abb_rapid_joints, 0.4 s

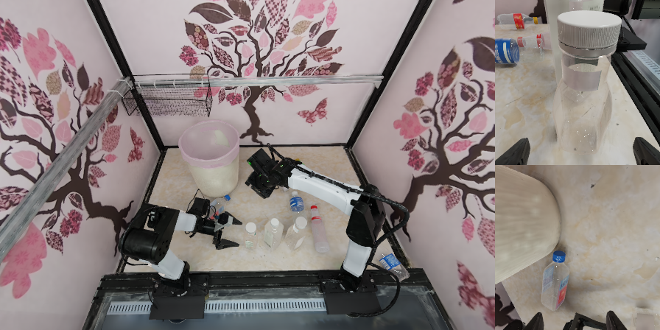R joints 48 105 93 -49 2 79, 315 28 189, 37 34 -87, -44 -75 -48, 49. L joints -14 90 23 -4 75 68, 168 99 80, -13 -96 -26, -99 13 3, 83. Camera -153 53 868, 66 0 -75, -2 -100 -1
T_ROB_R: MoveAbsJ [47.7,104.6,92.9,-48.6,2.4,79.5], vmax, fine, tool0;
T_ROB_R: g_MoveTo 48.8;
T_ROB_L: MoveAbsJ [-13.6,90.3,23.1,-3.5,74.8,68.1], vmax, fine, tool0;
T_ROB_L: g_MoveTo 83.2;

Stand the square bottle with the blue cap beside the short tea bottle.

T_ROB_R: MoveAbsJ [52.0,115.1,100.1,-44.5,3.1,92.9], vmax, fine, tool0;
T_ROB_L: MoveAbsJ [-6.1,88.0,29.4,-33.9,77.8,90.2], vmax, fine, tool0;
T_ROB_L: g_MoveTo 84.1;
